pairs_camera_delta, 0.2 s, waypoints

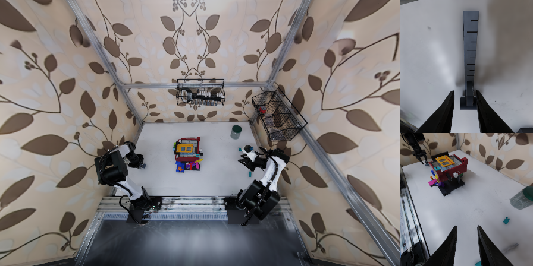R 260 160 747, -64 -3 77, 62 -61 50, 34. L -463 255 932, 4 65 76, 17 -75 64, 36. Camera 896, -2 -64 -77

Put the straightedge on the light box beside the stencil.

R: position x=+0 y=+0 z=+0 grip=-1 | L: position x=-3 y=-2 z=+7 rotation rx=+0.8 ry=-0.6 rz=+0.8 grip=+1
